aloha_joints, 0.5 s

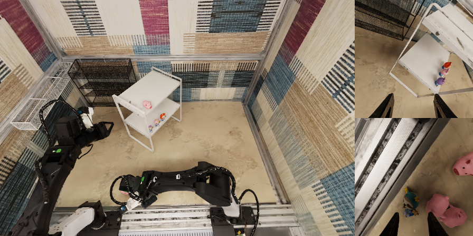R joints 79 113 81 -45 1 -47, 82 102 57, 4 21 -98, 81 56 16, 39. L joints 0 58 60 -31 20 -21, 330 254 299, 81 -32 -48, -7 -88 47, 52. Camera -117 -60 898, 63 -1 -78, -3 -100 -1
[0.008, 1.015, 1.039, -0.544, 0.342, -0.364, 0.56, 1.383, 1.970, 1.410, -0.790, 0.010, -0.820, 0.42]

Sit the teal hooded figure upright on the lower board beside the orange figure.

[0.008, 1.015, 1.039, -0.544, 0.342, -0.364, 0.57, 1.385, 1.975, 1.409, -0.794, 0.011, -0.815, 0.41]
